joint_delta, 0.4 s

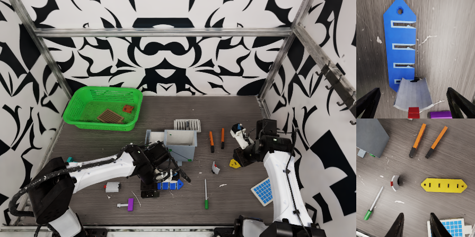R joints -10 69 63 -64 -14 -32, 261 -307 175, 38 17 -91, 42 -91 0, 32. L joints -52 99 66 -48 6 36, 187 29 54, -1 -17 -99, -100 -3 1, 89. Camera -108 -57 884, 62 -1 -79, -1 -100 1

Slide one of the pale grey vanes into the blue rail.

R500500500500500500499 L519515465558496496499
